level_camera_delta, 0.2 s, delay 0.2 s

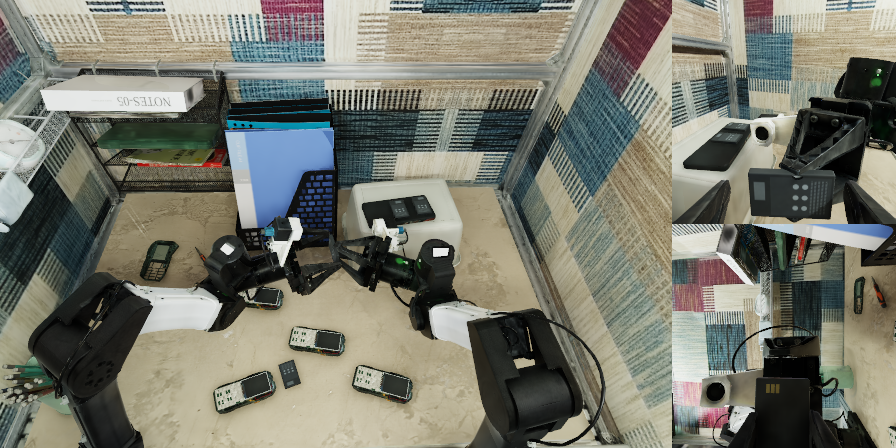R 16 641 463, -94 -5 34, -8 100 -5, 34. L -8 638 463, 95 -10 28, 28 -3 -96, 75. Camera 879, 1 77 64, 100 -1 0

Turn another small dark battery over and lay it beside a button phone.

R500500500500500500493 L500500500500500500471
